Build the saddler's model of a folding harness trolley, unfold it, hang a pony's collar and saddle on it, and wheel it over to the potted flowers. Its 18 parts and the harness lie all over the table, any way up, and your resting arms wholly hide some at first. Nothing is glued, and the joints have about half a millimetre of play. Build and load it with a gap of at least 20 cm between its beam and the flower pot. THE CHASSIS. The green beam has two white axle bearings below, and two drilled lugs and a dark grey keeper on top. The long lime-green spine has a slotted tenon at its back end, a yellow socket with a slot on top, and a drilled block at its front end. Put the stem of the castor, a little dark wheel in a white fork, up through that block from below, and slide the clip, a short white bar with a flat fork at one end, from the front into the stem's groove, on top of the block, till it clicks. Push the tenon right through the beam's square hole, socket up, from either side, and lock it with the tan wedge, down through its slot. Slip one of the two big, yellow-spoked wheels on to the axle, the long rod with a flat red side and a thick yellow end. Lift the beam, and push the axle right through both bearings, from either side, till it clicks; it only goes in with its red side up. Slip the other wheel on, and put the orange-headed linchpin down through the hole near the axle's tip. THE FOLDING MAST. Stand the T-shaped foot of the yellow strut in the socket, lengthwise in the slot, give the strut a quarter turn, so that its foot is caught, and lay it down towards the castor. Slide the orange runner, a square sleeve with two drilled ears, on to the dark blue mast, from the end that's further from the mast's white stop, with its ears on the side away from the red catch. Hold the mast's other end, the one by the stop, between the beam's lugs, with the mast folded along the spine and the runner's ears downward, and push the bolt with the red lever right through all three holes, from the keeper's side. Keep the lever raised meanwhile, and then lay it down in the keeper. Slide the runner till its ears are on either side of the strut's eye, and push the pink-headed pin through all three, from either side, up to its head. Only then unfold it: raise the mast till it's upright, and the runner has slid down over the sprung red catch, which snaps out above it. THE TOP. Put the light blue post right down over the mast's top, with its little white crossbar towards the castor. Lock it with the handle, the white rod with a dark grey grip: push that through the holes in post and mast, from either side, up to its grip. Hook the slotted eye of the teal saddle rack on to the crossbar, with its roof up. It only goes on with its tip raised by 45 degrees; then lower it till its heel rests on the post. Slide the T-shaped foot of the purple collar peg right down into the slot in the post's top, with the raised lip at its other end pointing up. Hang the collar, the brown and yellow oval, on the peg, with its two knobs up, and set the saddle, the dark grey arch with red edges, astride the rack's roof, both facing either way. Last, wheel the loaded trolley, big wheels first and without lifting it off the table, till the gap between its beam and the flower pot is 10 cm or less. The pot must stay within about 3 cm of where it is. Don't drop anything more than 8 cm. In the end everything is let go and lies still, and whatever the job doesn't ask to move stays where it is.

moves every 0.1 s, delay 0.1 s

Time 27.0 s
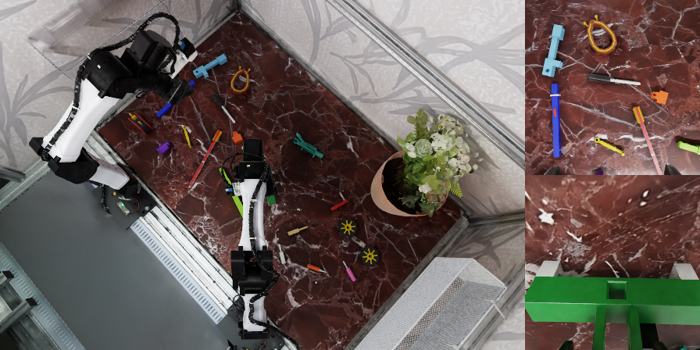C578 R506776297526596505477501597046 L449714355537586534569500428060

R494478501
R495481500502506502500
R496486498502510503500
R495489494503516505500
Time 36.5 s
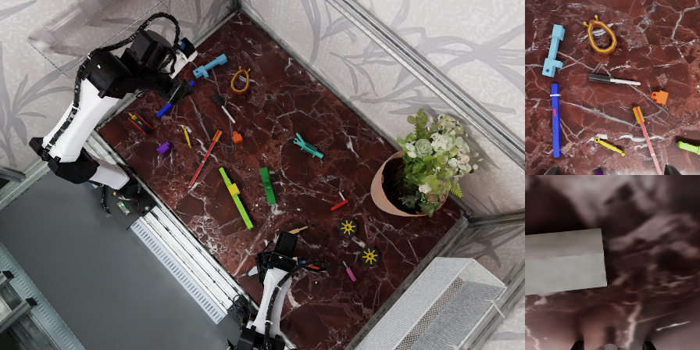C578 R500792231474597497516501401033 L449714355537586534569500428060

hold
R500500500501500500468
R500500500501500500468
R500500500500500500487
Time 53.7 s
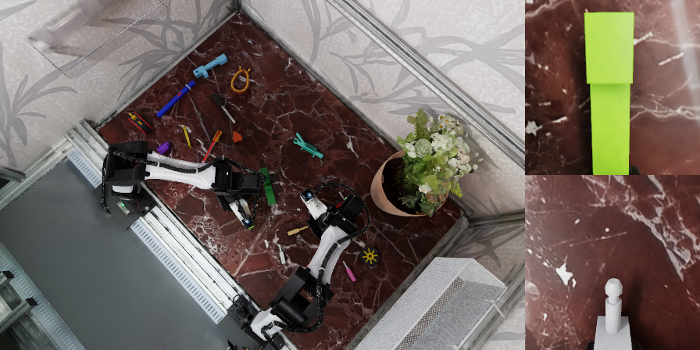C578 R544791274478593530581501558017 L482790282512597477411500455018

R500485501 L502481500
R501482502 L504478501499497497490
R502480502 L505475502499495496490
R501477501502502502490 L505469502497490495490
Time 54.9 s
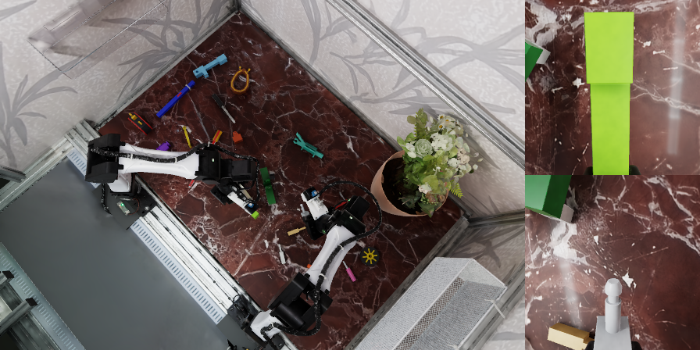C578 R534778270457586527584528546017 L482773286523594473432496427018

R458460489496514526490 L505469501486476492490
R456464488495514526490 L505479500487480493490
R454467487493513527490 L506483500488482493490
R453469488493513527490 L509484499491488492490
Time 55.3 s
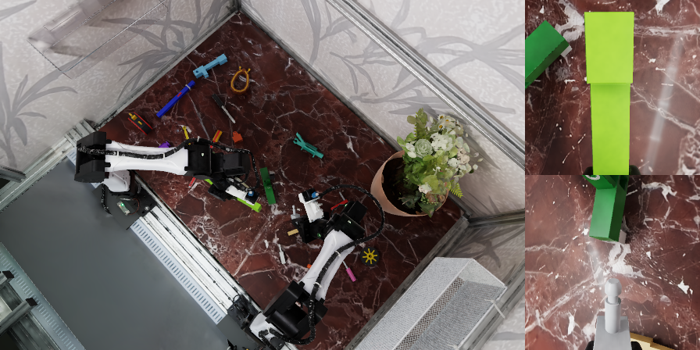C578 R525770267443577529581548534017 L481769287530591470449489415018

R454469489492513527490 L509483498494492492490
R455470489492513526490 L510481498495496491490
R456470490492513526490 L509480498496497491490
R458472491491513525490 L507481498497498492490
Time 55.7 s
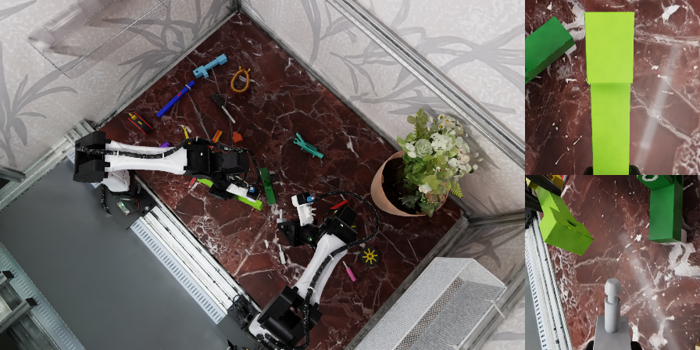C578 R513764264430565529571568519017 L482769287532589469455486412018

R459473492491513525490 L507482499497498492490
R462476494490513525490 L506484499498499493490
R463477495490513526490 L504490500498499495490
R467479497489512525490 L502497500
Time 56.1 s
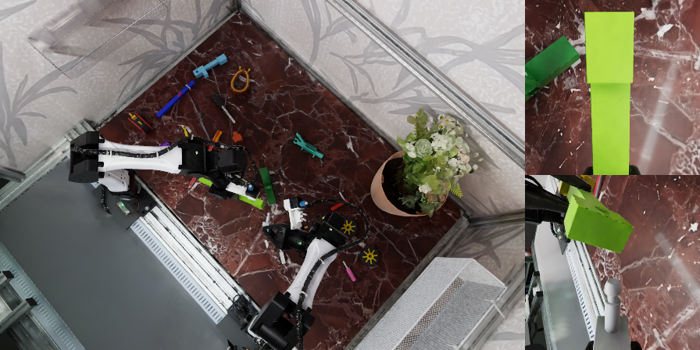C578 R502760261421553531556583503017 L483765287538587468455487411018

R470481498490512525490
R479483500493510519490
R483485502494510518490
R485486505494510518490
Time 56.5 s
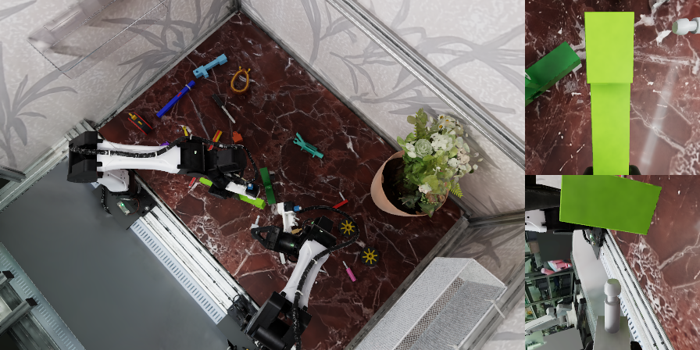C578 R494758259414540533538592487017 L484764287540586467456486411018

R488488504496508515490
R491490505496507514490
R495491508497507513490
R497493509498505511490
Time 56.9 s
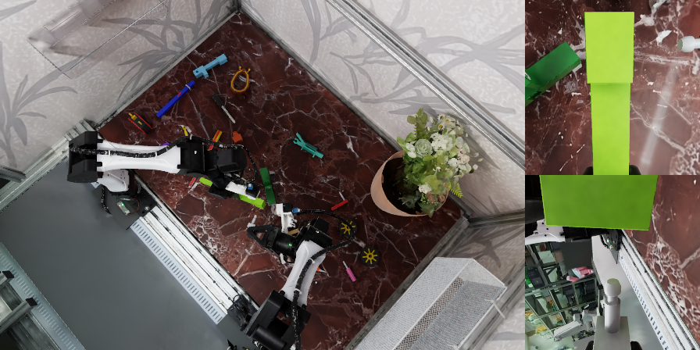C578 R491757260412532536525594479017 L484764287540586467456486411018

R499496510499504508490
R501497511500502506490
R503495512501502504490
R503494512502502503490
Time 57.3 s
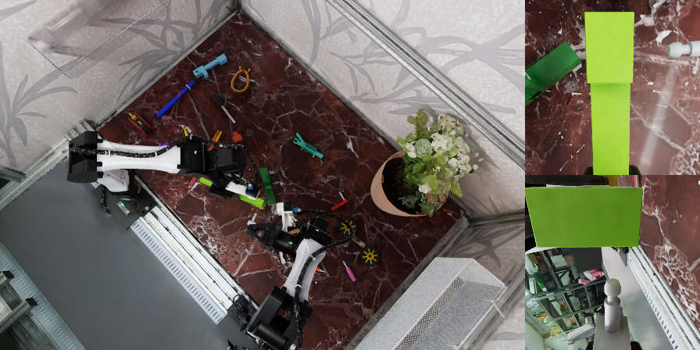C578 R491757262412528538520595475017 L484764287540586467456486411018

R501494509502502503490
R500494507502501503490
R500494506502501503490
R500494505502501503490
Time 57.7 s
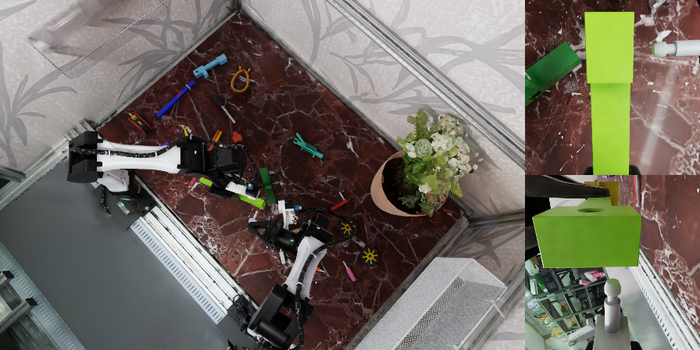C578 R492757263412528538519595475017 L484764287540586467456486411018

R499494504502501503490
R499494503502501503490
R499495503502501503490
R499496502
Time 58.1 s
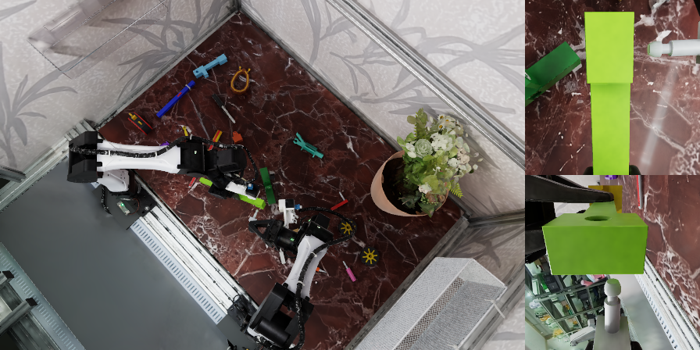C578 R492757264412527539518595475017 L484764287540586467456486411018

R499498501
hold
hold
hold
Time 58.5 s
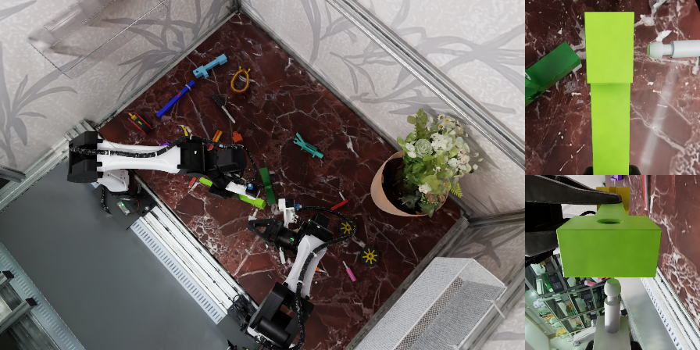C578 R492756265411524539516596476017 L484764287540586467456486411018

hold
R501500502
R502500504
R502500505499500499490
R502500505
R501500503
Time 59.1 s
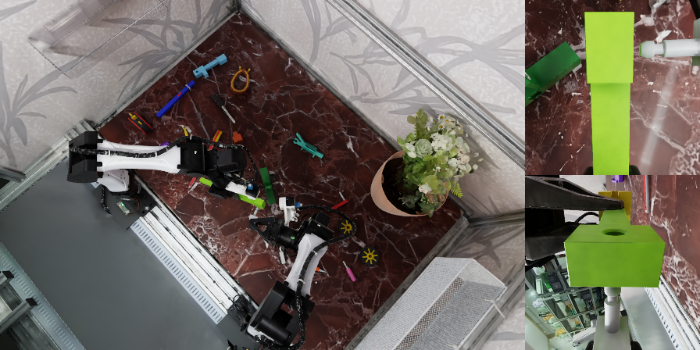C578 R492756266411524539516596477017 L484764287540586467456486411018

R501501502
R501502501
R501502501
R501502501
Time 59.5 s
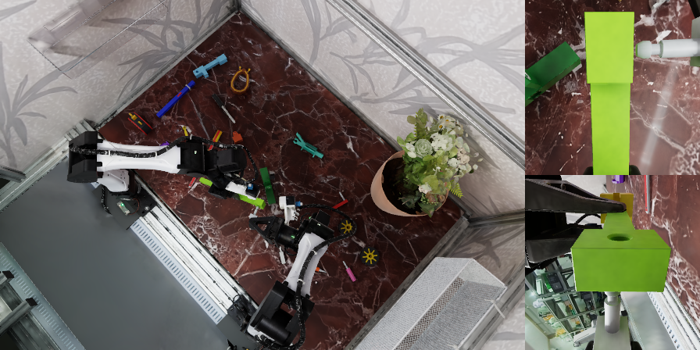C578 R492755266411525539516596477017 L484764287540586467456486411018

R501502501
R501502500
R501502500
R500502500
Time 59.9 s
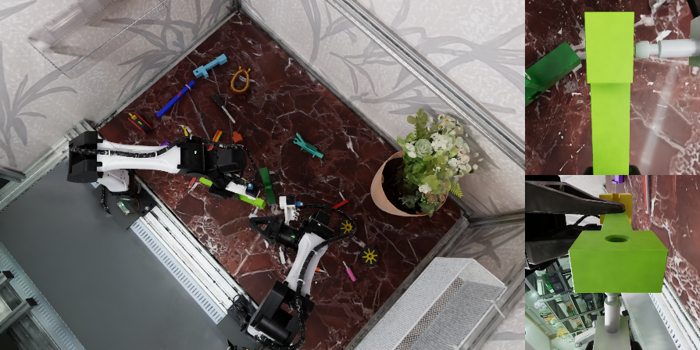C578 R492755266411525539516596476017 L484764287540586467456486411018

hold
hold
hold
hold
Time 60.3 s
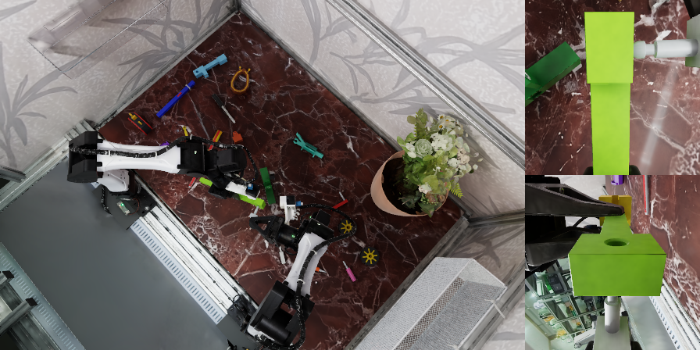C578 R492755267412525540516596476017 L484764287540586467456486411018

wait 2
R500501499500501499490
R500501499
R499501498500502499490
R499499498
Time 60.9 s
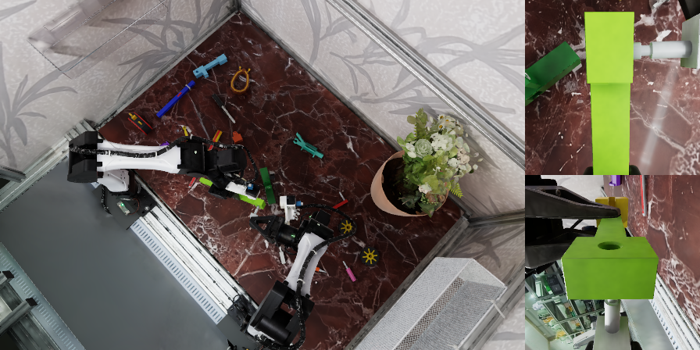C578 R493756267412526540516595475017 L484764287540586467456486411018

R499497499
R500497500
hold
R500500500
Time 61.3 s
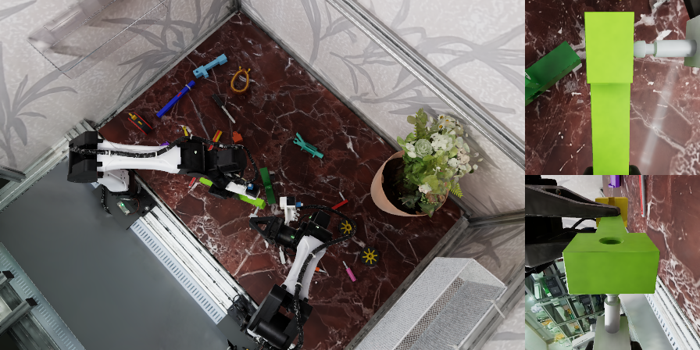C578 R492756267413526541517595475017 L484764287540586467456486411018

R500500501
R501500502
R501500502
R501500503
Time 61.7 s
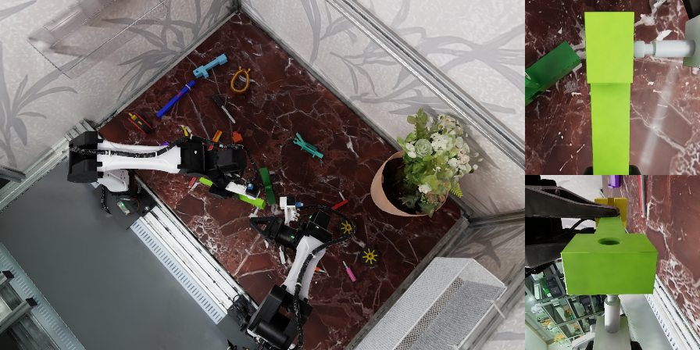C578 R492756267413526541517595475017 L484764287540586467456486411018

R502500504
R502500504
R503500505
R503500505
R502500505
R502500505
R502500504
R502501504
R502501503
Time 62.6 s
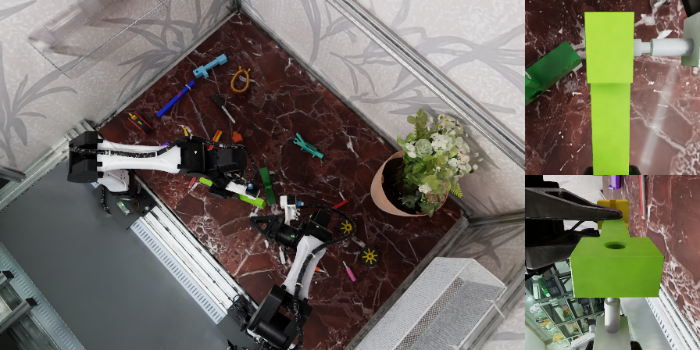C578 R493756267413527541518595476017 L484764287540586467456486411018

R501501502
hold
hold
hold
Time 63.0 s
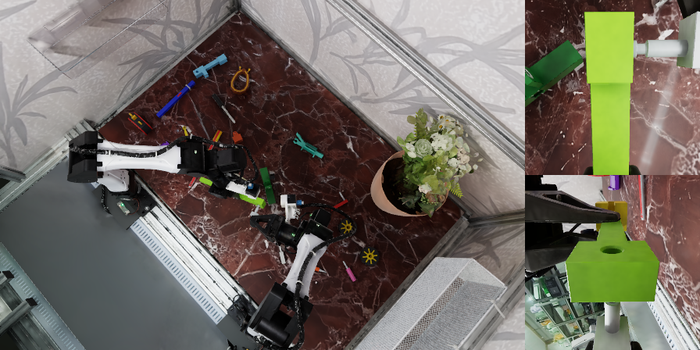C578 R493756268413527541518595475017 L484764287540586468456487411018

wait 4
R499501500
R501501503
R502501506
R504502509
R505502510
R505502510
R504502509
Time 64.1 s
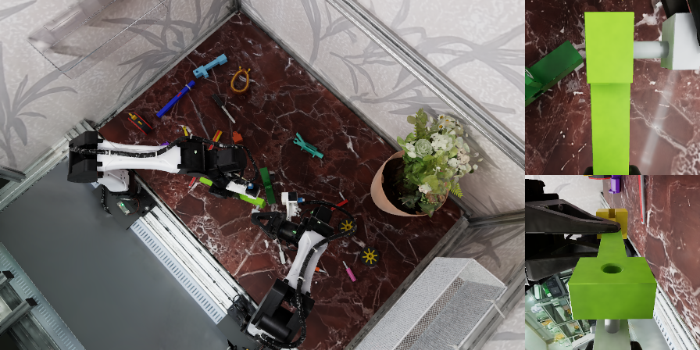C578 R494757270413526541517595476017 L484764287540586468456487411018

R503501507
R503501506
R503501506
R503501507501500499490
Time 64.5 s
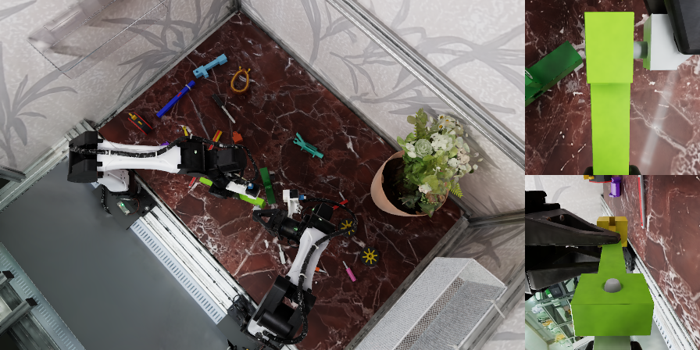C578 R495757272413526541517595475017 L484764287540586467456487411018

R503501507
R502501505
R502501504
R501501502
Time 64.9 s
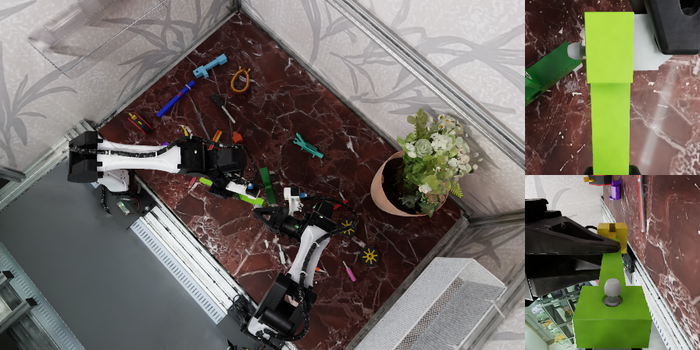C578 R496757274413526541517595475017 L484764287540586467456486411018

R501501502
R501501502
R501501502
R501501502
R501501502
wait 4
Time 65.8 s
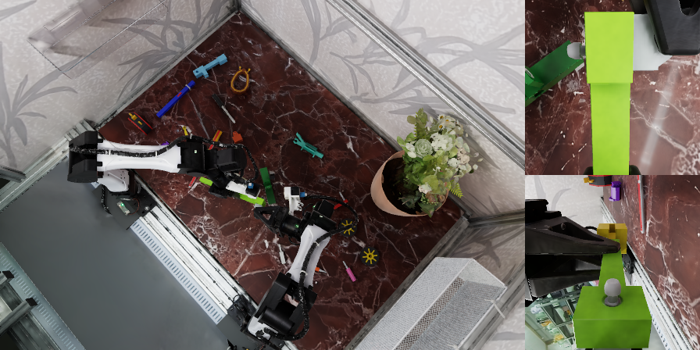C578 R496757274413526541517596476017 L484764287540586467456487411018

hold
R501500498
R502499497500502500490
R502499497499502500514
R500499497499501500510
R500499496499501500508
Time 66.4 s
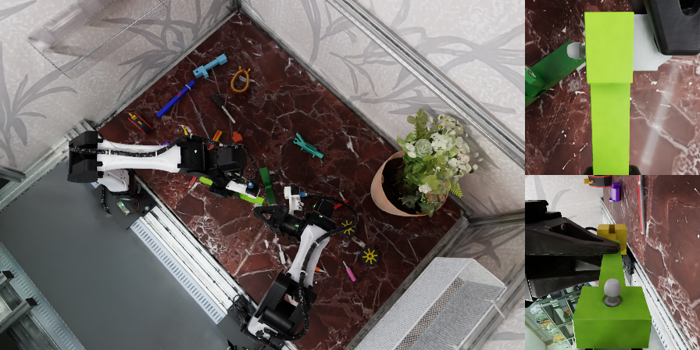C578 R496757275413526541518596476023 L483764288539586468457487411018

R499499495 L502499499
R499499494 L503499499
R499499494 L503499499
R499498495 L503499500
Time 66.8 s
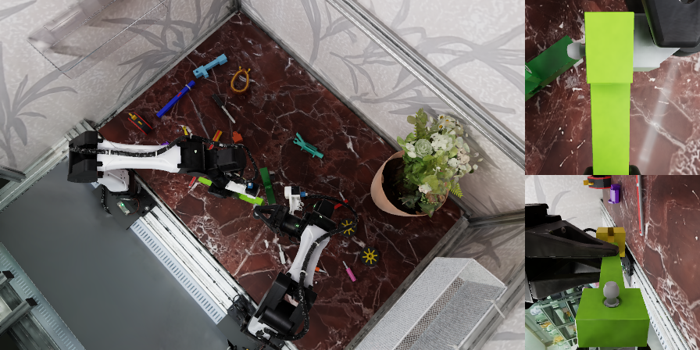C578 R496758275413526542517595476027 L483765287539586468457486411018

R499496496 L503499500
R499497497 L503499500
R499498498 L503499500
R501500498 L502499500
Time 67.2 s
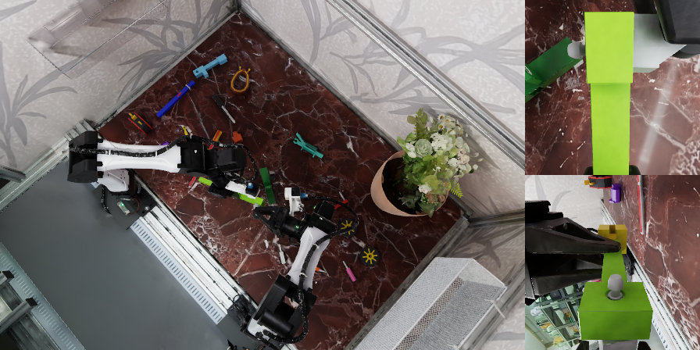C578 R496757274413526542517596476027 L483764287539586467457486411018

R503500497
R505499497
R507499498
R507499499
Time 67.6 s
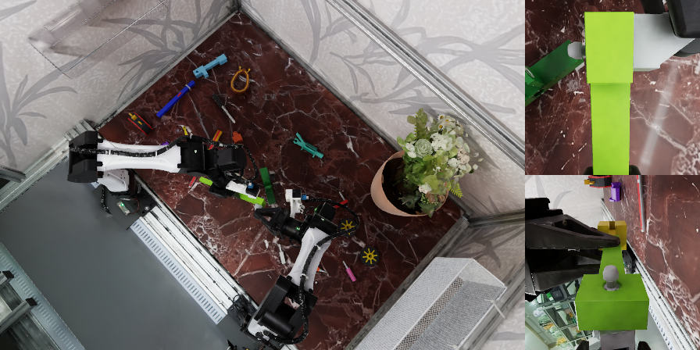C578 R497756273413526542516595474027 L484764287540586467456486411018

R508499500
R508501500
R508503500
R508504499
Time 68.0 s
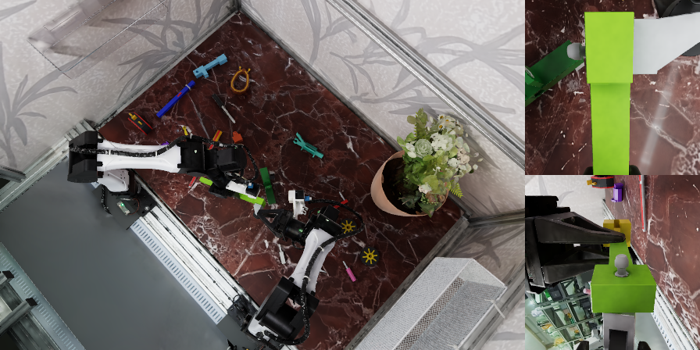C578 R499754272414526543517596476027 L484764287540586467456486411018

R507504499
R507504499
R507504500
R508504500
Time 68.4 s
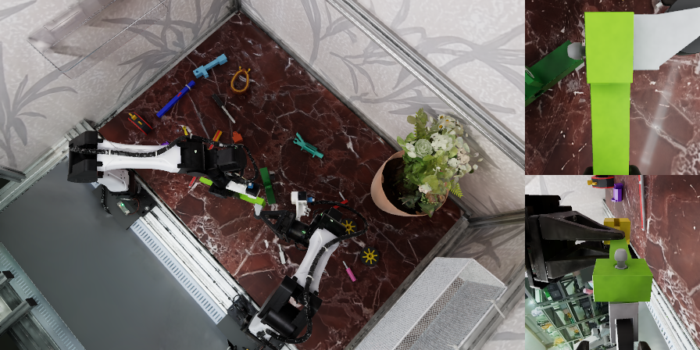C578 R501754271414526543517596476027 L484764287540586467456486411018

R508504500
R506505500
R504506501
R502506502
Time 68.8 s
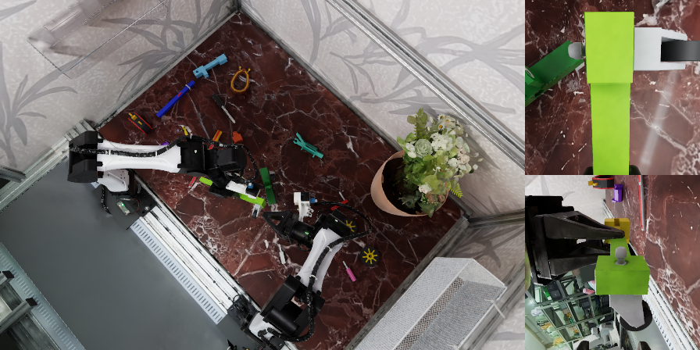C578 R502753270414526543517596476027 L484764287540586467456486411018

R502506503
R502506503
R502506503
R502505502
